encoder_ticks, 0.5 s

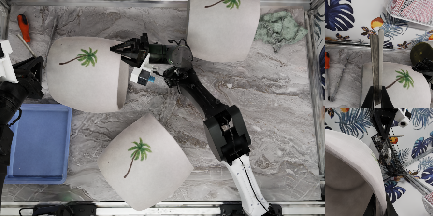R joints 29 155 119 63 -61 -40, 486 127 202, -3 97 23, 45 -19 88, 10. L joints 8 77 68 -18 23 -6, 421 300 290, 87 -26 -42, -16 -95 27, 11. Camera 199 5 902, 17 -2 -98, 0 -100 2
2380,3808,3402,2766,1356,1591,10,2144,2925,2822,1844,2313,1977,11

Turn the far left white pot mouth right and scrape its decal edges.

2378,3804,3400,2760,1355,1588,0,2116,2954,2823,1876,2289,1961,0
